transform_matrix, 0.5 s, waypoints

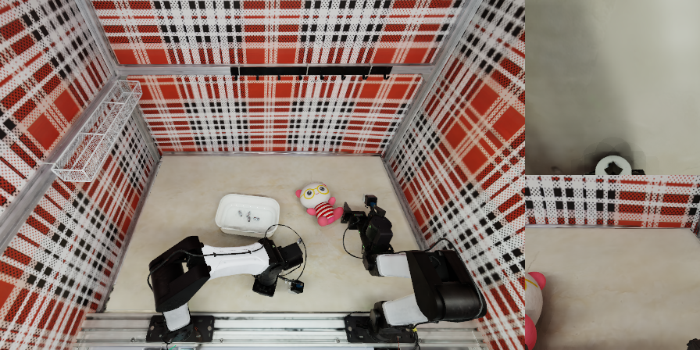R 379 -306 116, 97 -6 -22, -5 -100 4, 87. L 124 43 22, -1 4 -100, -96 26 2, 16. Camera -114 51 886, 64 0 -77, 0 -100 0
right matrix: 0.219 -0.055 0.974 0.379 0.026 -0.998 -0.062 -0.306 0.975 0.039 -0.217 0.116; gripper: 0.087
left matrix: -0.263 -0.965 -0.010 0.124 -0.964 0.262 0.043 0.043 -0.039 0.021 -0.999 0.022; gripper: 0.016

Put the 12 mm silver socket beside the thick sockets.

right matrix: 0.218 -0.054 0.974 0.379 0.026 -0.998 -0.062 -0.305 0.976 0.038 -0.216 0.116
left matrix: 0.334 -0.943 -0.007 0.151 -0.942 -0.334 0.016 0.149 -0.018 0.001 -1.000 0.063; gripper: 0.000
